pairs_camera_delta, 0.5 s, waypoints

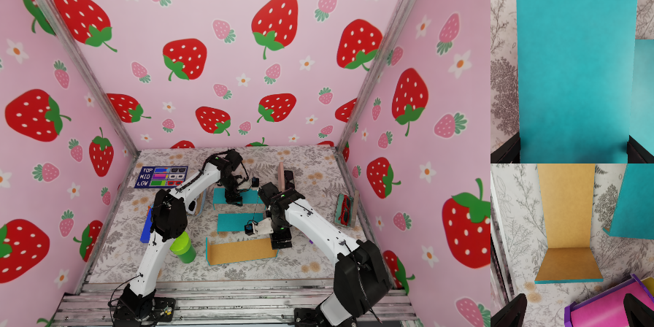R 114 260 794, 1 62 78, -11 -78 62, 96. L -23 147 962, 37 61 70, 1 75 -66, 79. Camera 900, -2 -65 -76

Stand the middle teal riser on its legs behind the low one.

R: position x=+3 y=+6 z=-1 rotation rx=-1.9 ry=+0.6 rz=-1.0 grip=+1 | L: position x=+1 y=-5 z=-4 rotation rx=+0.4 ry=+0.5 rz=-0.3 grip=-42
